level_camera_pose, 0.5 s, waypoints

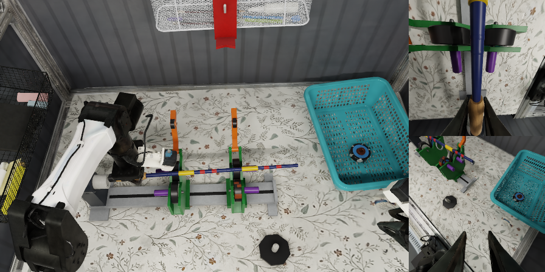R 334 695 211, -44 74 50, 75 0 66, 36. L -225 764 360, 4 100 -7, 2 -7 -100, 22. Camera 924, -6 85 53, 100 7 0
R584674303456574550575500566036 L444691340504600493502493400022

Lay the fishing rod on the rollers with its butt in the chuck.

R584674303456575550575500566036 L443697340501600492502492400000
